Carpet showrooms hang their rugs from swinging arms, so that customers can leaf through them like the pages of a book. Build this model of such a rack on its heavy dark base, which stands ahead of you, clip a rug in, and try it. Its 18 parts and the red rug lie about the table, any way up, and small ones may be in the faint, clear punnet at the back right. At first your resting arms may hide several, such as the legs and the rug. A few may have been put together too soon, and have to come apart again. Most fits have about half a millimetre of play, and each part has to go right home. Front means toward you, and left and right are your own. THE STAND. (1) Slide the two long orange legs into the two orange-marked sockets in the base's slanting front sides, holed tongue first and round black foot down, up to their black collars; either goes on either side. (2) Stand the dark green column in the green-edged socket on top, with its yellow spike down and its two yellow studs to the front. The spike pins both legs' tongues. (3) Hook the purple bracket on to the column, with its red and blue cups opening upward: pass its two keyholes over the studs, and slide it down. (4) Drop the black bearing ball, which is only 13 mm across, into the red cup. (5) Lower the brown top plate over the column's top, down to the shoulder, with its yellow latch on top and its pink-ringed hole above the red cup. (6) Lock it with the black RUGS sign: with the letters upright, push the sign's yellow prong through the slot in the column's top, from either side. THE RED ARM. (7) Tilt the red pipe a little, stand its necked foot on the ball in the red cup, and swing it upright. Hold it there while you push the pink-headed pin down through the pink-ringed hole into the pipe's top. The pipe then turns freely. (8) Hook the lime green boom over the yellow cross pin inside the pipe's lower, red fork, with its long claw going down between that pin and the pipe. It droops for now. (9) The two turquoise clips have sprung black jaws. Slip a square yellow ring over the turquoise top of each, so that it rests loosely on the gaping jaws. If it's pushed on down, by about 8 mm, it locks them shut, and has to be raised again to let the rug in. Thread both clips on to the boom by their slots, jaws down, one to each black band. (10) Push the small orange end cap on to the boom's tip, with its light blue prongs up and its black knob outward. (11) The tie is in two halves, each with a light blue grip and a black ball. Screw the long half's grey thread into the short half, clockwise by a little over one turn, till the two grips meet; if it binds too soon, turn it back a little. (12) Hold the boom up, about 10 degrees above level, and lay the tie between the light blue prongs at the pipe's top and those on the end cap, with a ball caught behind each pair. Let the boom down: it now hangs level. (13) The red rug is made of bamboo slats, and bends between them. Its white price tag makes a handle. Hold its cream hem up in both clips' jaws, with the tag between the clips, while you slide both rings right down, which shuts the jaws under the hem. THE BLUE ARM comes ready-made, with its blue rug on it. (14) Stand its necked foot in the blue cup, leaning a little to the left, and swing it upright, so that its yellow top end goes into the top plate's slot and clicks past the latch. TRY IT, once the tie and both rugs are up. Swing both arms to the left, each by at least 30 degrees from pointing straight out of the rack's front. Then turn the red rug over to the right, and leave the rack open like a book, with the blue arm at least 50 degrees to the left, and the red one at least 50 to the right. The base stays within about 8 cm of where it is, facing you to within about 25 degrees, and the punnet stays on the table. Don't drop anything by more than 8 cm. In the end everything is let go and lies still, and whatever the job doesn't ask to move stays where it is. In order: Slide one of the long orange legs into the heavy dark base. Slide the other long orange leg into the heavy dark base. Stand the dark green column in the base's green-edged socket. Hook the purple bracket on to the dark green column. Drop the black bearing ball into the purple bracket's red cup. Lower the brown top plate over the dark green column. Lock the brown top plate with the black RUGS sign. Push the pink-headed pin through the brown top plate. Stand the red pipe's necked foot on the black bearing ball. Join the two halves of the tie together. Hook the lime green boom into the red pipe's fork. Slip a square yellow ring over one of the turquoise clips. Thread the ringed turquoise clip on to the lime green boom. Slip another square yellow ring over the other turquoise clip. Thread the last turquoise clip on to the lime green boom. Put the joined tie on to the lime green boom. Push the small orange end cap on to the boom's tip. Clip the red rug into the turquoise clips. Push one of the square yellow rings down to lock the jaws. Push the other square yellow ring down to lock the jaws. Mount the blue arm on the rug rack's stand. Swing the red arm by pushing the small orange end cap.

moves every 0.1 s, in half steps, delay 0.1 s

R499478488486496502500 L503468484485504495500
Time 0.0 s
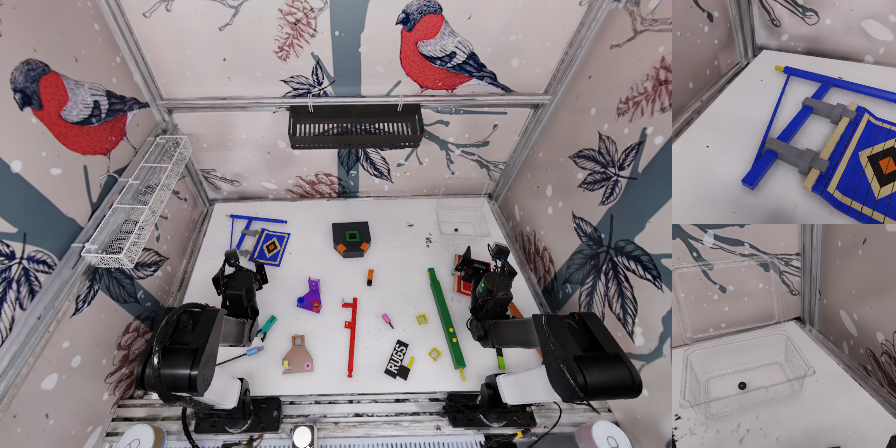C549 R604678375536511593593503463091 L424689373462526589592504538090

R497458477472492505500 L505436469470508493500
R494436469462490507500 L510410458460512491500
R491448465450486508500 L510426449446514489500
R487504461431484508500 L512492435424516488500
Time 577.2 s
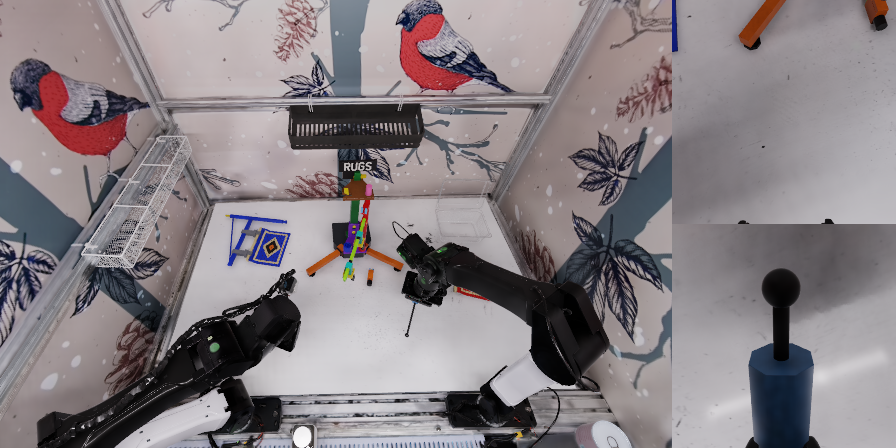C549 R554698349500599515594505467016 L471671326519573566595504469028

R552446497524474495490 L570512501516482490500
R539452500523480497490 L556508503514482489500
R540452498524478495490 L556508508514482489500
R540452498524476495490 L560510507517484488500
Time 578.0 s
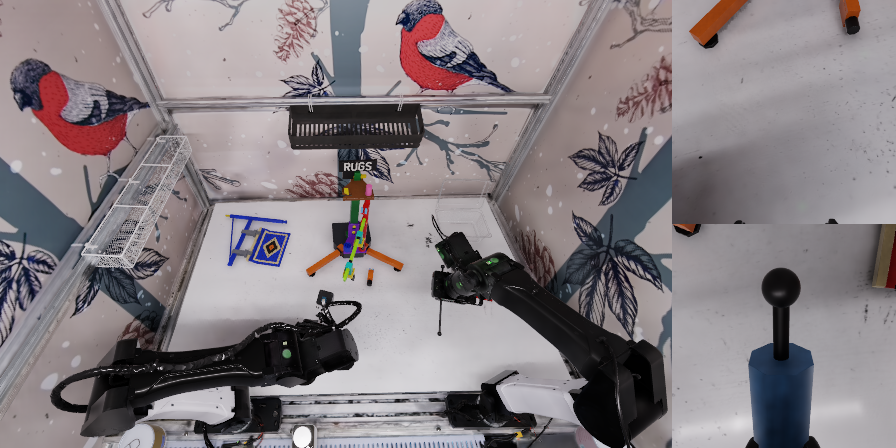C549 R568684348498594533599507487016 L490681324514570571597506476030

R544450496524474495490 L580520512517492488500
R531456494521476498490 L568510511514494489500
R527454494521474498490 L571504517516494485500
R528454495521472498490 L578500522516494483500
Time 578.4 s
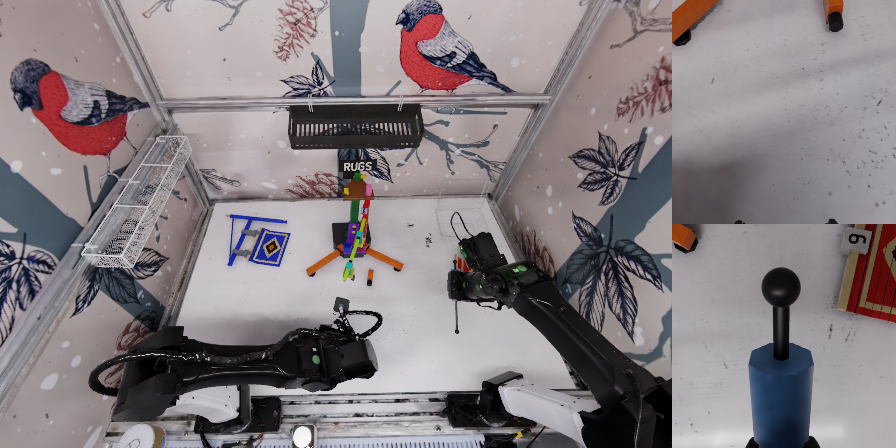C549 R576678347497591541600505496016 L499688324512568573597507478030

R536446494524470500490 L591510526516494483500
R524454495522472501490 L574504520516496485500
R520452496523470502490 L569504531516496485505
R519450497523468502490 L568506544518496484505
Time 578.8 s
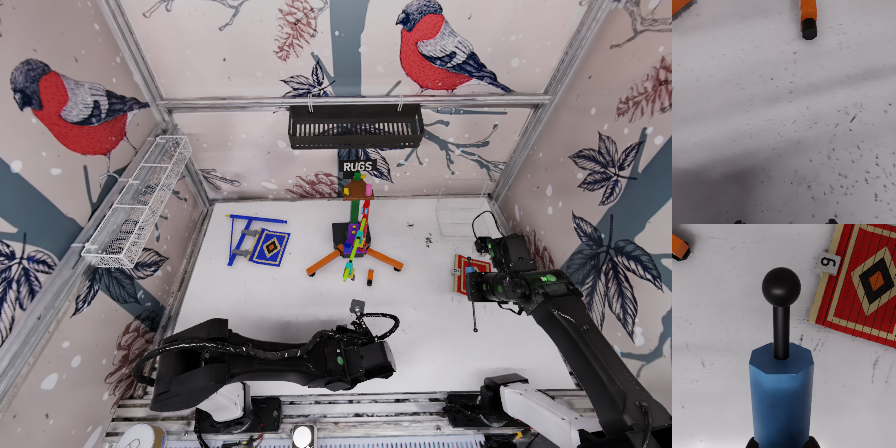C549 R584673346495588547600503505016 L509694327512565575598506479031

R525440498528466502490 L574516555519496487500
R513442501526470501490 L557508548516496490500
R505440504526468501490 L548502559518496490500
R504440506528468502490 L542498572518498489500
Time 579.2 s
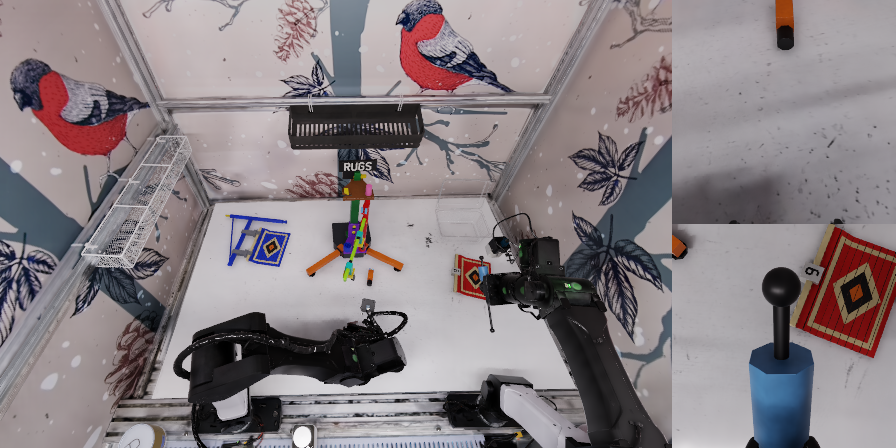C549 R590669344491585551599502513016 L516701333513562578598504481035

R509438504528472502490 L537506583519498491500
R503442503526474501490 L531504569519498493500
R489450506523478502490 L527498558516502494500
R481460507519482502490 L523492552514502493500
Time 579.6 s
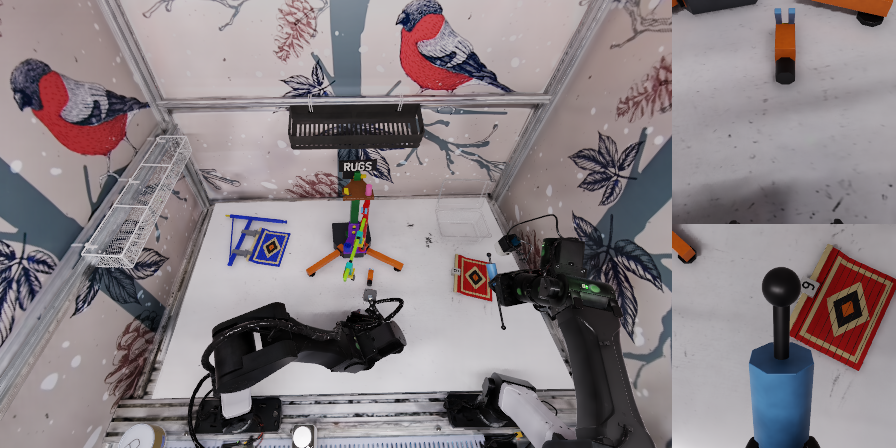C549 R594665344487582555598501522016 L519705343512557581599503483035

R481466507517488501490 L516494551512502492500
R485468509517492501490 L513498543509502495500
R488466508517494501490 L514500533508504497500
R490468508516494503490 L513500525507504499500
